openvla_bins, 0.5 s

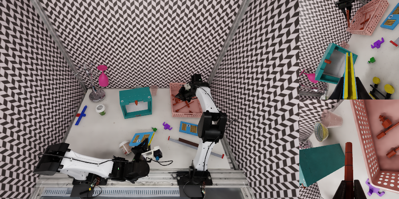R 198 -18 908, -51 19 84, 74 60 31, 14. L -12 228 684, 36 -58 73, 50 78 38, 14. Camera 878, -1 -64 -77

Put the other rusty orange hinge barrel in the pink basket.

136 105 175 153 159 130 0 128 128 128 128 128 128 0
